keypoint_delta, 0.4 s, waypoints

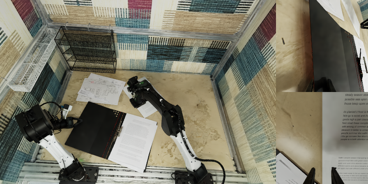R 21 919 525, -7 99 10, 83 0 56, 24. L -346 943 422, 77 49 42, 62 -73 -28, 18. Camera 967, 2 82 57, 100 -3 0

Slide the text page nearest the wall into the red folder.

R498532503502500492510500497 L500500500497503501503497499
